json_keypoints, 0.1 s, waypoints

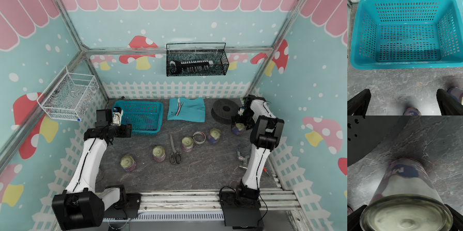R 419 -412 64, -4 1 -100, -17 -99 0, 92. L 317 313 209, 62 -6 -79, -9 -100 0, 93. Camera -118 42 881, 62 -1 -79, -1 -100 1
{"right": {"points": [424.2, -413.1, 183.5, 428.5, -356.8, 63.8, 409.3, -467.1, 63.5]}, "left": {"points": [243.2, 320.1, 303.2, 311.8, 257.1, 208.9, 322.2, 369.4, 208.9]}}

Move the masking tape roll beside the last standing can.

{"right": {"points": [428.5, -414.8, 188.6, 438.8, -358.9, 68.7, 418.6, -470.4, 68.5]}, "left": {"points": [242.5, 321.2, 302.9, 311.8, 257.3, 209.5, 322.7, 370.2, 209.2]}}
